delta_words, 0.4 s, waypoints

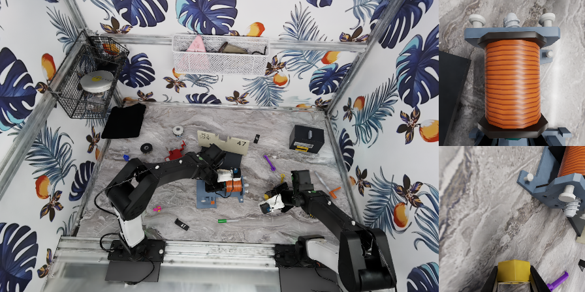R 226 893 358, -49 80 35, -35 -54 76, 30. L 28 882 399, 44 90 3, 6 0 -100, 26. Camera 936, 2 83 56, 100 -2 0

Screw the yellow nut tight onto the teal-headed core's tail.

R left 25 up 17 away 30 tipaway 8 ccw 7 tipleft 19 close 15 L right 0 tipaway 0 close 14
